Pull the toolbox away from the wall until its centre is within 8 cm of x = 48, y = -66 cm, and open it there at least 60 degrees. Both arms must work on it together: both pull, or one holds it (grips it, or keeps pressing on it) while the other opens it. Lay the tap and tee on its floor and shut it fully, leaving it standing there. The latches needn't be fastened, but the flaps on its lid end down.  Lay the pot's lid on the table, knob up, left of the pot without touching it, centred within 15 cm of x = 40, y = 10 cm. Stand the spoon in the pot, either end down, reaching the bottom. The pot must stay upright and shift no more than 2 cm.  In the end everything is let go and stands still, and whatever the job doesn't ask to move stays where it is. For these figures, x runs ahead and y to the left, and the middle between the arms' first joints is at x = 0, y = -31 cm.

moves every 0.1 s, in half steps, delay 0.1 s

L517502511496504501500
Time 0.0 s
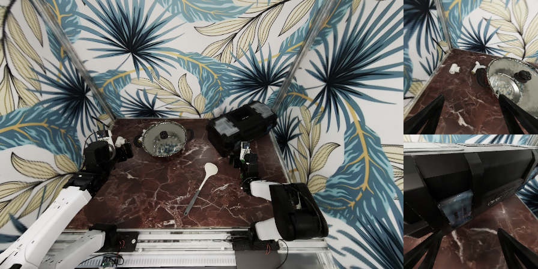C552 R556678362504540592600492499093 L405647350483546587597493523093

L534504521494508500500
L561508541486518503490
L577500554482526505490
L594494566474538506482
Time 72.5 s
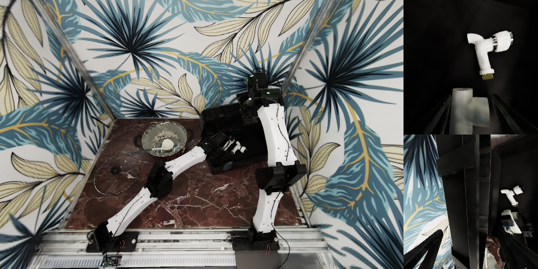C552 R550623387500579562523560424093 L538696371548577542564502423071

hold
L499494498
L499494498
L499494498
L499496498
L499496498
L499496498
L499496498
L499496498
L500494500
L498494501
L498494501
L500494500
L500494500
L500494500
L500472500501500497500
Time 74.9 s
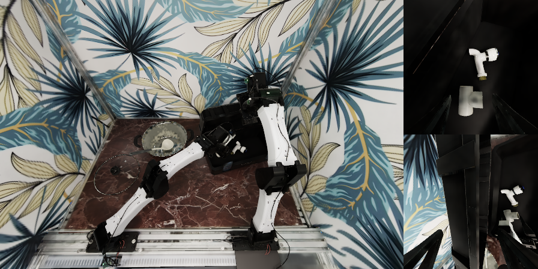C552 R550623387500579562523560424093 L536681370551574544564502423071

L462442478507506491500
L456440474509506486500
L453432473512508482500
L449430462514508480500
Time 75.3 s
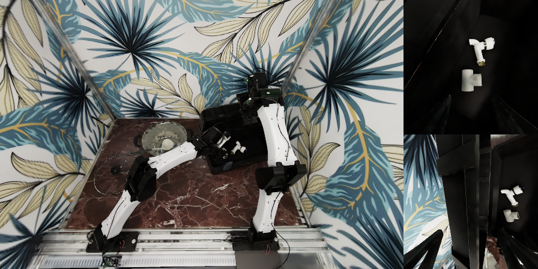C552 R550623387500579562523560424093 L525676362550576541562502421071

L448426454515510477500
L443428436514510475500
L441428424516510475500
L435428409516508475500
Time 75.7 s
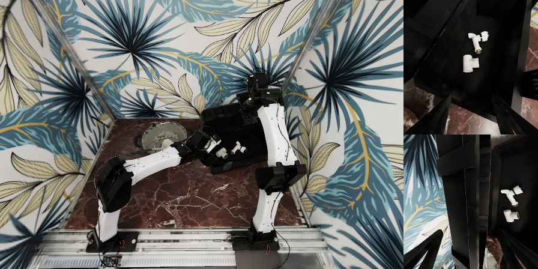C552 R550623387500579562523560424093 L511670350555572542559502420071

L435426399516506475500
L438428395516504475500
L443432391515502477500
L449444406510500481500
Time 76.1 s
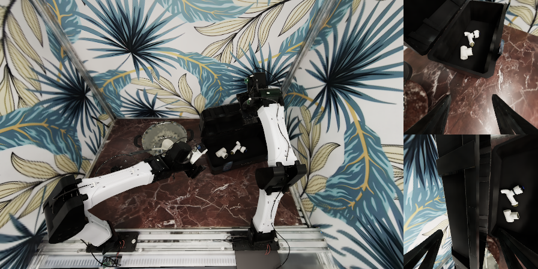C552 R550623387500579562523560424093 L497660331562565544557502418071

L450456421507496484500
L457474444504494488500
L460492453500494494500
L477502475499496496500
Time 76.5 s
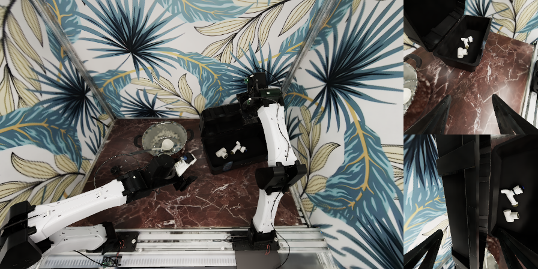C552 R550623387500579562523560424093 L490654321566559547557502418071

L491506488
L501510497
L501510497
L503510497
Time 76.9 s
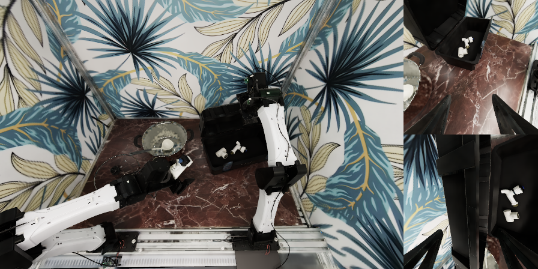C552 R550623387500579562523560424093 L488653319566557548558501418071

L503512497
L504510499
L502506499
L503502501
